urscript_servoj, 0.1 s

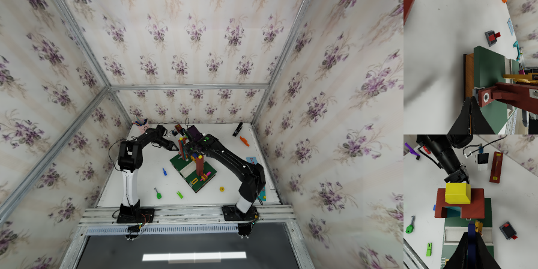R joints 43 98 94 -50 2 2, 321 1 230, 45 40 -80, 66 -75 0, 9. L joints -10 131 102 -58 49 26, 416 102 70, -10 -75 -65, -57 -49 65, 0. Camera -128 -71 883, 65 -1 -76, -2 -100 0
servoj([0.7577, 1.7081, 1.6341, -0.8732, 0.0268, 0.0308]) # right
rq_move(227) # right
servoj([-0.1768, 2.2808, 1.7810, -1.0155, 0.8633, 0.4571]) # left
rq_move(255) # left

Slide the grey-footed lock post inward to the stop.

rq_move(255) # right
servoj([-0.1758, 2.2876, 1.7807, -1.0258, 0.8643, 0.4576]) # left
